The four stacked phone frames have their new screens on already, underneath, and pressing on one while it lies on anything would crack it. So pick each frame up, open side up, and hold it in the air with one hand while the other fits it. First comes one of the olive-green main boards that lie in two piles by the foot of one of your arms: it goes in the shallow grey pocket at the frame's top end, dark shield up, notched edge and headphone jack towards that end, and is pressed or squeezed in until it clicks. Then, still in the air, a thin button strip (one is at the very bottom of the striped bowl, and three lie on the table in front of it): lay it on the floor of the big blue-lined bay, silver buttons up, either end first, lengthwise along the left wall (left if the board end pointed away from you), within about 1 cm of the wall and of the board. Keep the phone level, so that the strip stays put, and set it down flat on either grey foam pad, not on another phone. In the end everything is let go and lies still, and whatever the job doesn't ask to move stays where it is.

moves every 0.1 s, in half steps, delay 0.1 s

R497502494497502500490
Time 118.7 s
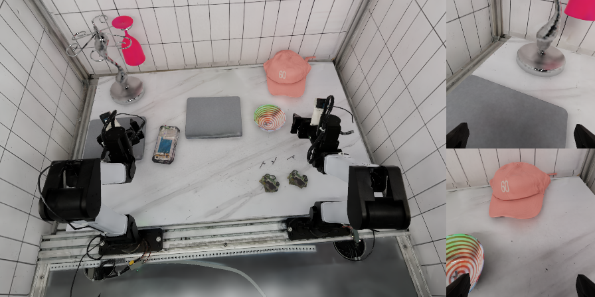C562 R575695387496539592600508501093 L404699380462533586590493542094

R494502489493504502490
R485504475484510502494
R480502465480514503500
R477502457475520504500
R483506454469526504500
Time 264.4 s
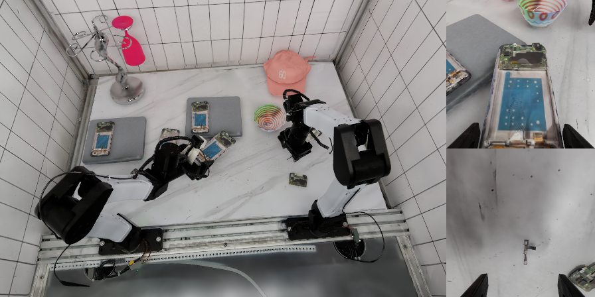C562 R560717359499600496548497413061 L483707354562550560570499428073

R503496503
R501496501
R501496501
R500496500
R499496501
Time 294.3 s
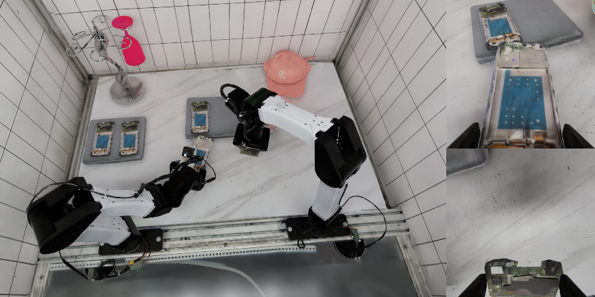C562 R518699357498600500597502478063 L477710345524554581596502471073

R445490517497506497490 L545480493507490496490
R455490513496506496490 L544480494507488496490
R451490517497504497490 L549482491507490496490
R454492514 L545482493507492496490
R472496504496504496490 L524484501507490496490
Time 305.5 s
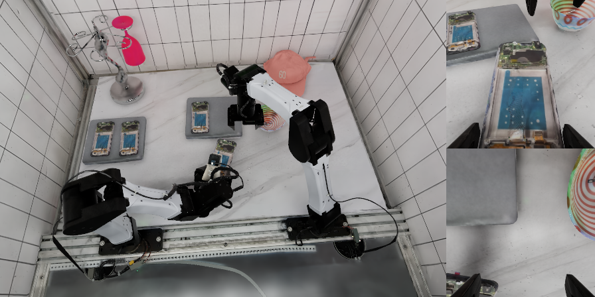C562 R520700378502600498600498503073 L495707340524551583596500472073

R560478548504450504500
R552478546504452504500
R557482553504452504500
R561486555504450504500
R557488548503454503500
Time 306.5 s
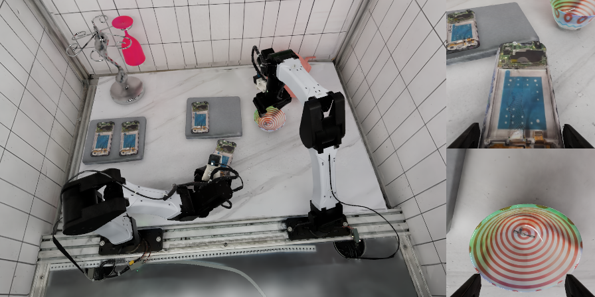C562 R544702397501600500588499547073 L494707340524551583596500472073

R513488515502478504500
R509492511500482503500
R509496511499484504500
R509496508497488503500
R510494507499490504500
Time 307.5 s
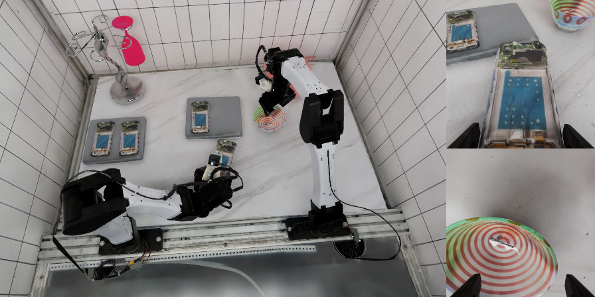C562 R549706401502600497582500557073 L494707340524551583596500472073

R499478499502496504500
R499478499502496504500
R499480499502496504500
R499480499
R499482499
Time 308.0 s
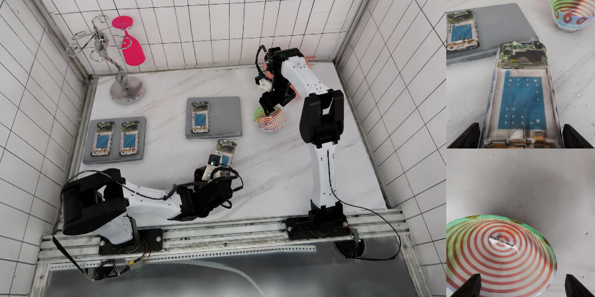C562 R549706401502600497581501558073 L494707340524551583596500472073

R500484500
R499486501
R496488502
R496488502
R496488502
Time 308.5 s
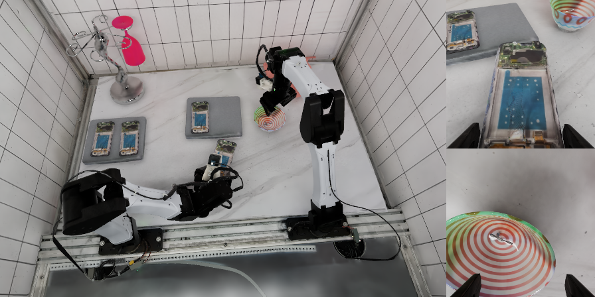C562 R549705401501600496581501559073 L494707340524551583596500472073

R497490500
R499492501
R500496500
hold
hold
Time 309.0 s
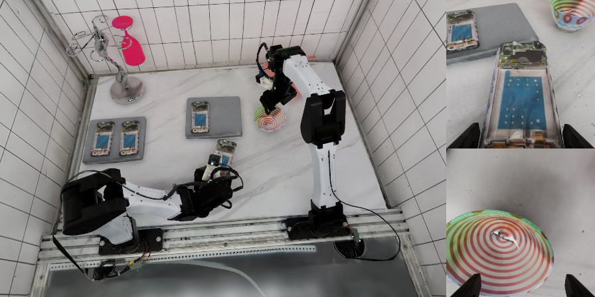C562 R549703401500600498581501559073 L494707340524551583596500472073

hold
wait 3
R500502500500500500460
R500502500500500500460
R500504500500500500468
R500502500500500500488
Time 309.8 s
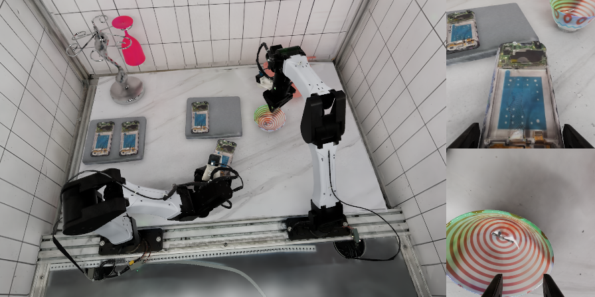C562 R549703401500600498581501559029 L494707340524551583596500472073

R500502500500500500493
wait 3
R499502499500494500500
R497504497500488500500
R496504496500478500500
R494504497500472500500
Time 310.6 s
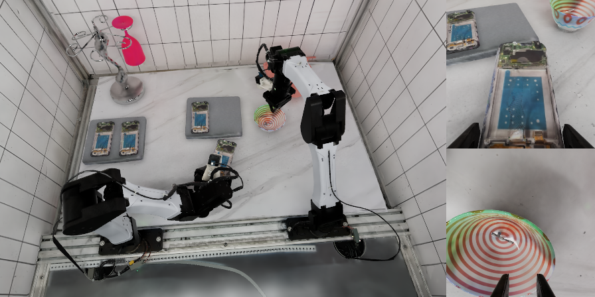C562 R549705400501600497579501562023 L494707340524551583596500472073

R494504497501462501500
R493506496501456501500
R490508493501448501500
R487508493501444501500
R484508493501442501500
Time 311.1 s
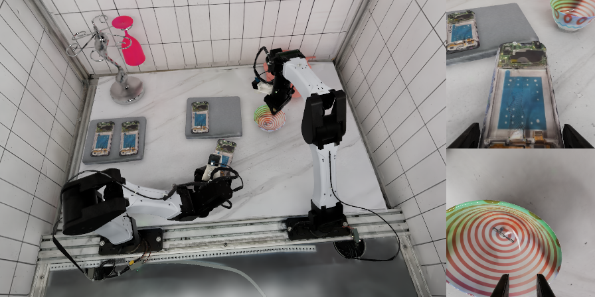C562 R549706399501600497562502578023 L494707340524551583596500472073

R483508495501440501500
R483508495501440501500
R484508493501440501500
R483508492501440501500
R483508492501440501500
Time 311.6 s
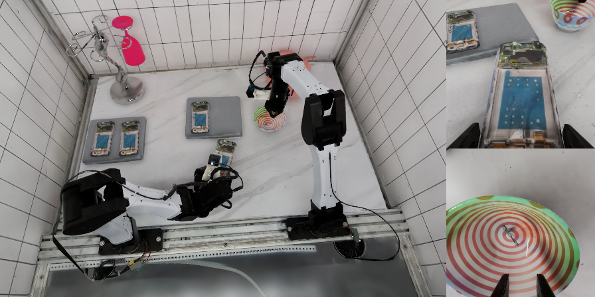C562 R548709398501600497533502595023 L494707340524551583596500472073

R484508493501440501500
R484508493500440500500
R484510493500444500500
R486512492500446500500
R488516492500458500500
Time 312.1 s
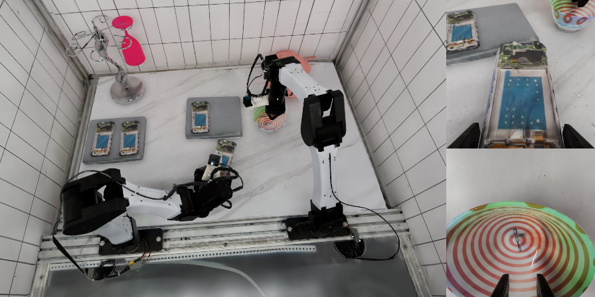C562 R546711397502600498501502600023 L494707340524551583596500472073

R490516493500468500500
R491514497500476500500
R490514499500484500500
R491516497500488500500
R493516496500492500500
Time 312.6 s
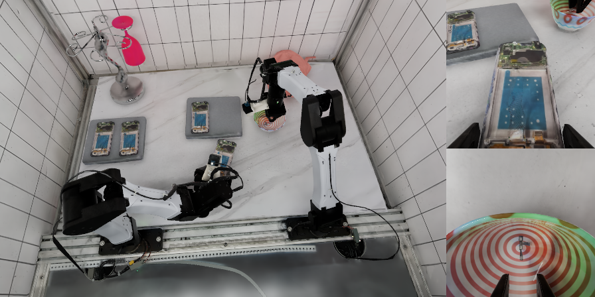C562 R546713397502600498488502599023 L494707340524551583596500472073

R494512495497494500500
R494504497
R493502499
R493502499
R493502499
R493502499
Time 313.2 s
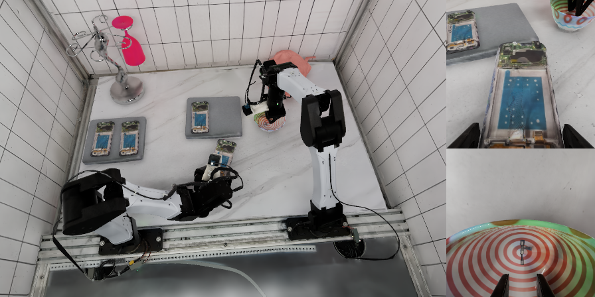C562 R546715396502600498486502599023 L494707340524551583596500472073

R493502499
R496502499
R500504497
R503506494
R503508494
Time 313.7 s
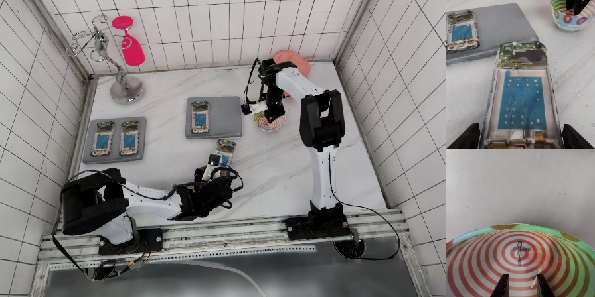C562 R545714397501600499485501599023 L494707340524551583596500472073

R501508496
R503508497
R501508499
R501508499
R501506499
hold
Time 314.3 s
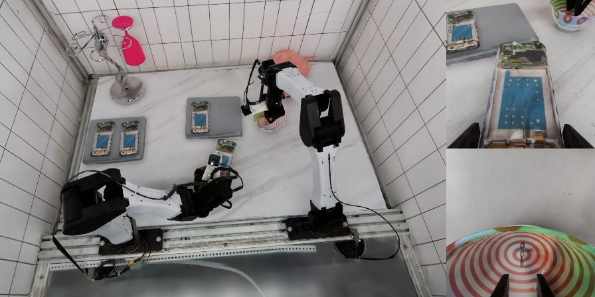C562 R545714396501600498485503599023 L494707340524551583596500472073

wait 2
R500510500
R499520499
R499520499
R499526499
R497526500501502499500
R497528500
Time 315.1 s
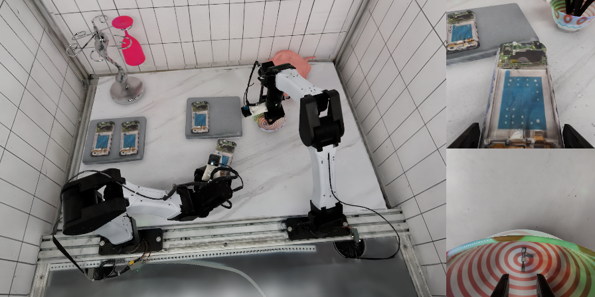C562 R545716396502600497485503599023 L494707340524551583596500472073

R496526502
R496526502
R497524503
R499520501
R499514501
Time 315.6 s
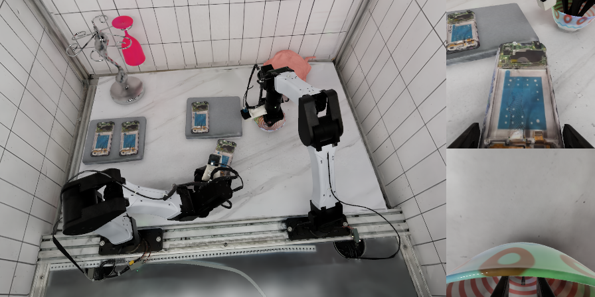C562 R545720396502600497485503599023 L494707340524551583596500472073

R499510501
R499508501
R499508499
R499508499
R499508499
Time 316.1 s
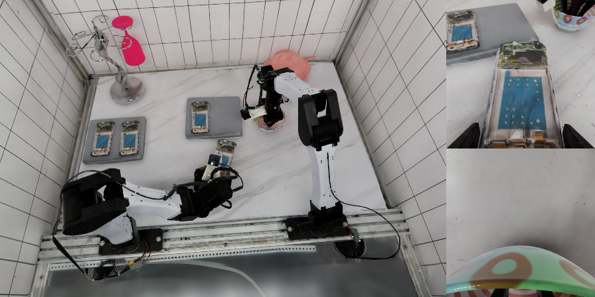C562 R544721396502600497485503599023 L494707340524551583596500472073

R500504500
hold
hold
R501502501500502500477
R501502501500500500477
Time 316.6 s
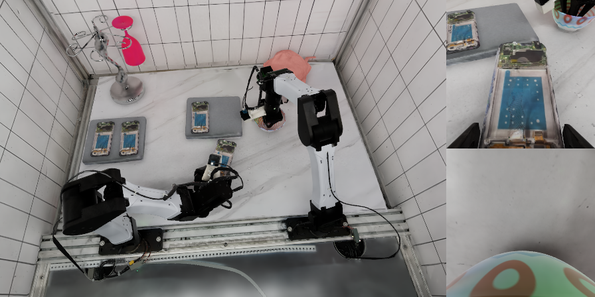C562 R544721396502600498485502599008 L494707340524551583596500472073

R503502497499500499492
hold
R503502497
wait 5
R501488499
R501474499
R501446499
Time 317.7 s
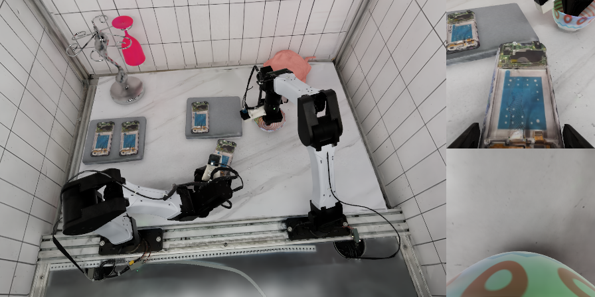C562 R544721396502600497486503599003 L494707340524551583596500472073

R500420500501500501498
R496398504506502503498
R496388499506504503498
R484386488506518503498
R472388477507530501498
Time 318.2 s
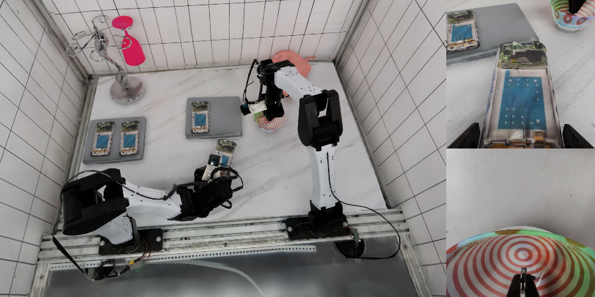C562 R544711396503600496488505599003 L494707340524551583596500472073

R461408466507542501498
R455424460507550501498
R456440462509556503498
R459450465509558503498
R461456463509560503498
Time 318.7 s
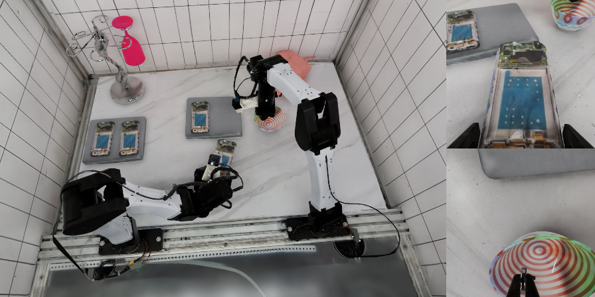C562 R535704389504600495513505599003 L494707340524551583596500472073

R458460466509562503498
R457460467509562503498
R457458467509562503498
R457458467509562503498
R458458466509562505498
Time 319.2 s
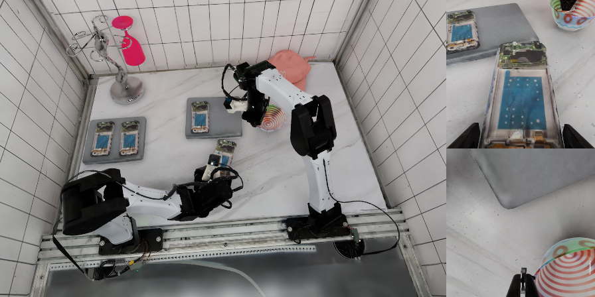C562 R527704382505600493542504590003 L494707340524551583596500472073

R458458466509562505498
R458458466509562505498
R454458468510562507498
R452458466510562507498
R452458466507562507498
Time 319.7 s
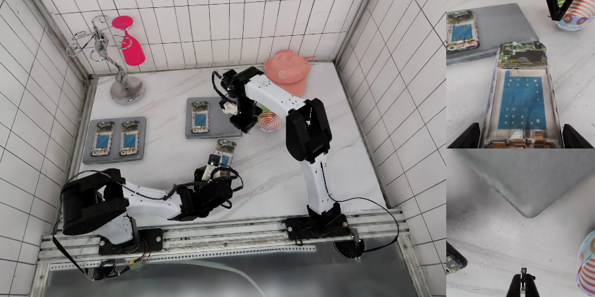C562 R519704374507599492572500569003 L494707340524551583596500472073

R451458468509562508498
R452458466507562510498
R449458466507562510498
R449458466507562510498
R448456468507562510498
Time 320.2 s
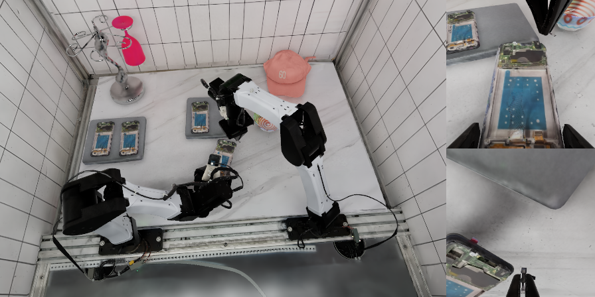C562 R511704367506599492590498544003 L494707340524551583596500472073

R448456468509562511498
R447456469509562511498
R447456472509562511498
R445456473507562512498
R444456475507562512498
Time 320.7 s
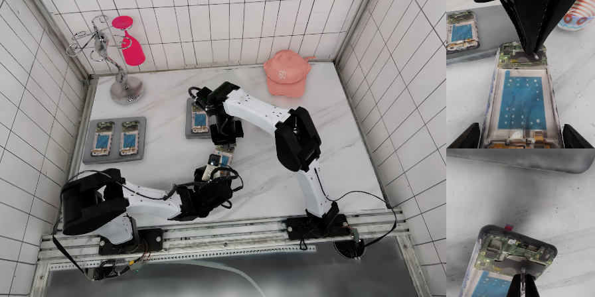C562 R501703358504599491600496508003 L494707340524551583596500472073

R444458475507562512498
R450468478506554511498
R456478480505548510498
R467480491506534508498
R475490501506524508498
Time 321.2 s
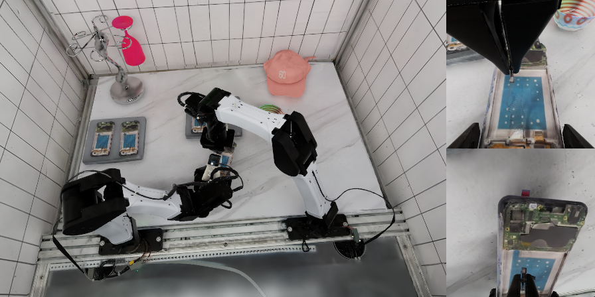C562 R495702352502600492598496479003 L494707340524551583596500472073

R479498508506516508498
R482504508506510508498
R486504506504506507498
R486506506503504506498
R485504508503502506498
